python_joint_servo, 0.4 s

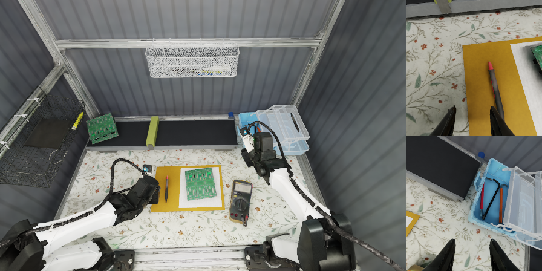R joints 8 73 49 -15 6 -22, 378 -264 184, 77 2 -63, 30 -89 34, 38. L joints -44 68 30 -14 -26 -28, 258 161 89, 69 -6 -72, -11 -99 -3, 37. Camera -118 -56 891, 63 -1 -78, -3 -100 -1
right.servo_j([0.133, 1.275, 0.854, -0.255, 0.102, -0.384])
right.gripper.move(0.038)
left.servo_j([-0.760, 1.185, 0.517, -0.251, -0.453, -0.492])
left.gripper.move(0.037)

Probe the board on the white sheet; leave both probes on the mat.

right.servo_j([-0.267, 1.597, 1.276, -0.442, -0.257, -0.339])
right.gripper.move(0.024)
left.servo_j([-0.913, 1.550, 0.652, -0.146, -0.620, -0.793])
left.gripper.move(0.038)
